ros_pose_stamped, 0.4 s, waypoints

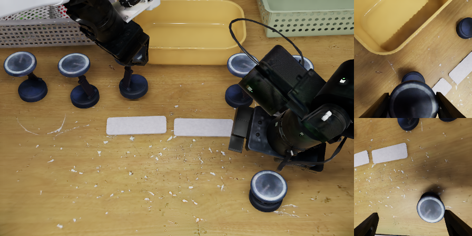R 172 -143 118, 41 18 -90, -14 -96 -25, 88. L 390 77 120, 30 -32 -90, -70 -71 2, 61. Camera -258 -1 726, 63 -1 -78, -1 -100 0
right_pose: {position: {x: 0.1721, y: -0.1429, z: 0.1179}, orientation: {x: -0.969, y: 0.093, z: -0.200, w: 0.110}}
right_gripper: {position: 0.0884}
left_pose: {position: {x: 0.3901, y: 0.0772, z: 0.1197}, orientation: {x: 0.903, y: -0.367, z: 0.204, w: 0.096}}
left_gripper: {position: 0.0610}

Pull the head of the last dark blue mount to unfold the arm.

right_pose: {position: {x: 0.1575, y: -0.1641, z: 0.1041}, orientation: {x: -0.972, y: 0.103, z: -0.209, w: 0.019}}
right_gripper: {position: 0.0885}
left_pose: {position: {x: 0.3843, y: 0.0829, z: 0.0985}, orientation: {x: 0.907, y: -0.370, z: 0.185, w: 0.079}}
left_gripper: {position: 0.0206}
